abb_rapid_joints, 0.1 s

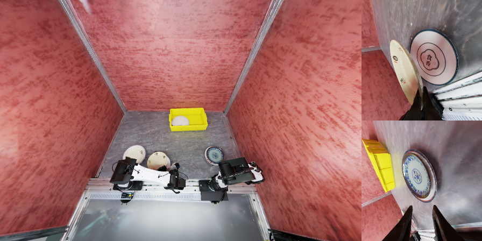R joints -84 82 36 -68 -44 -28, 127 -407 83, 65 36 -67, -61 -28 -74, 32. L joints -93 108 74 -85 -35 -45, 83 68 111, 59 37 -72, -61 -39 -69, 5. Camera -129 -65 924, 63 0 -78, 1 -100 1
T_ROB_R: MoveAbsJ [-83.5,81.8,35.8,-67.6,-43.7,-28.4], vmax, fine, tool0;
T_ROB_R: g_MoveTo 31.7;
T_ROB_L: MoveAbsJ [-93.1,108.0,73.8,-84.8,-34.5,-44.8], vmax, fine, tool0;
T_ROB_L: g_MoveTo 5.1;

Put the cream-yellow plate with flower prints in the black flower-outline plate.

T_ROB_R: g_MoveTo 31.8;
T_ROB_L: MoveAbsJ [-93.1,110.3,71.5,-79.4,-34.3,-44.1], vmax, fine, tool0;
T_ROB_L: g_MoveTo 0.0;
